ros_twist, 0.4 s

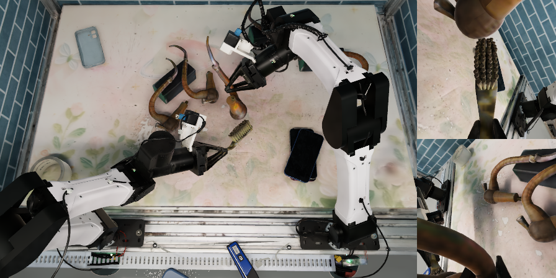R 363 -19 145, -33 80 -51, 78 -8 -62, 20. L 196 3 113, 30 -89 -34, -45 -45 77, 14. Camera -30 22 843, 34 2 -94, 1 -100 -1

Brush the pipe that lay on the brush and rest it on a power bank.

right_twist: {linear: {x: -0.001, y: 0.000, z: -0.001}, angular: {x: 0.01, y: 0.00, z: 0.00}}
right_gripper: {position: 0.000}
left_twist: {linear: {x: -0.001, y: 0.000, z: 0.002}, angular: {x: 0.00, y: 0.00, z: 0.00}}
left_gripper: {position: 0.000}
